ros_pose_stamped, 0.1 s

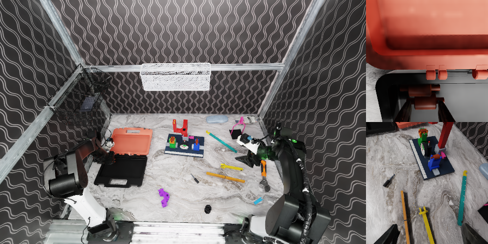R 300 -286 224, 41 65 -64, 89 -44 12, 74. L 338 420 33, 17 0 -99, -2 -100 0, 34. Camera -82 -44 870, 66 4 -75, 3 -100 -3
right_pose: {position: {x: 0.2995, y: -0.2865, z: 0.2237}, orientation: {x: -0.755, y: -0.500, z: -0.386, w: 0.175}}
right_gripper: {position: 0.0739}
left_pose: {position: {x: 0.3382, y: 0.4197, z: 0.0326}, orientation: {x: -0.996, y: 0.010, z: -0.083, w: 0.000}}
left_gripper: {position: 0.0336}

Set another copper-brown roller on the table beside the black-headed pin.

right_pose: {position: {x: 0.2995, y: -0.2865, z: 0.2237}, orientation: {x: -0.756, y: -0.499, z: -0.385, w: 0.175}}
right_gripper: {position: 0.0744}
left_pose: {position: {x: 0.3386, y: 0.4188, z: 0.0304}, orientation: {x: -0.997, y: 0.012, z: -0.082, w: 0.000}}
left_gripper: {position: 0.0330}
